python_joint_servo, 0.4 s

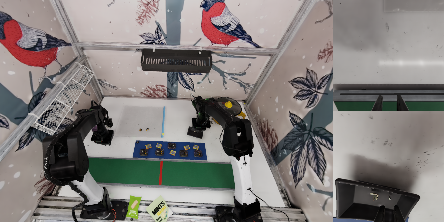R joints 19 134 115 -72 1 18, 429 -163 42, -1 -1 -100, 0 -100 1, 10. L joints 12 99 71 -62 1 11, 297 364 78, -1 0 -100, 0 -100 0, 19. Camera -82 29 809, 66 2 -75, 4 -100 1
right.servo_j([0.329, 2.345, 2.013, -1.250, 0.014, 0.319])
right.gripper.move(0.010)
left.servo_j([0.207, 1.723, 1.236, -1.085, 0.016, 0.200])
left.gripper.move(0.019)

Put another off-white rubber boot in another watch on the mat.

right.servo_j([0.324, 2.347, 1.987, -1.213, 0.013, 0.313])
left.gripper.move(0.020)
